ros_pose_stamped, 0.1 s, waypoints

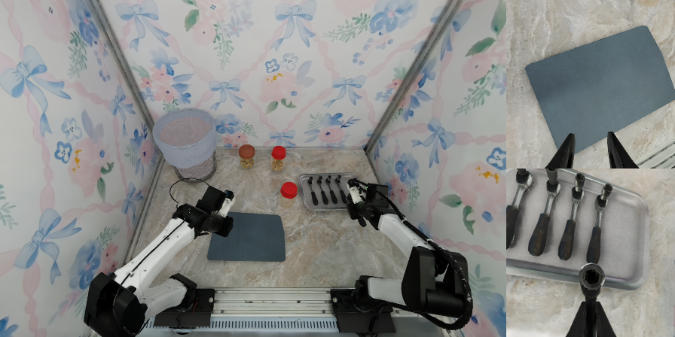R 337 -351 96, 62 -7 -78, 20 -95 24, 10. L 223 169 141, 30 -29 -91, -41 -90 15, 31. Camera -117 74 901, 63 0 -78, 0 -100 1
right_pose: {position: {x: 0.3371, y: -0.3512, z: 0.0964}, orientation: {x: 0.935, y: 0.135, z: 0.319, w: 0.081}}
right_gripper: {position: 0.0098}
left_pose: {position: {x: 0.2227, y: 0.1687, z: 0.1411}, orientation: {x: 0.957, y: -0.193, z: 0.181, w: 0.115}}
left_gripper: {position: 0.0311}

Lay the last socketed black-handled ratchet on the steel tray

right_pose: {position: {x: 0.4266, y: -0.3744, z: 0.0904}, orientation: {x: 0.952, y: 0.061, z: 0.301, w: -0.003}}
right_gripper: {position: 0.0000}
left_pose: {position: {x: 0.2392, y: 0.1907, z: 0.1462}, orientation: {x: 0.932, y: -0.212, z: 0.287, w: 0.067}}
left_gripper: {position: 0.0322}
